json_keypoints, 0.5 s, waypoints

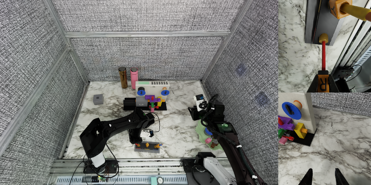R 291 -277 216, 79 20 -57, 24 -97 0, 36. L 126 105 93, -21 20 -96, -97 -18 17, 16. Camera -118 64 887, 63 0 -78, -1 -100 -1
{"right": {"points": [195.2, -300.2, 285.3, 283.8, -249.6, 216.3, 297.4, -303.6, 216.5]}, "left": {"points": [151.2, 81.2, 207.6, 109.1, 102.2, 95.8, 143.8, 108.8, 89.7]}}

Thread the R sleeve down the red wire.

{"right": {"points": [195.3, -300.3, 285.3, 283.7, -249.5, 216.2, 297.4, -303.8, 216.4]}, "left": {"points": [150.0, 80.2, 206.2, 116.1, 102.3, 92.8, 135.4, 106.1, 89.5]}}
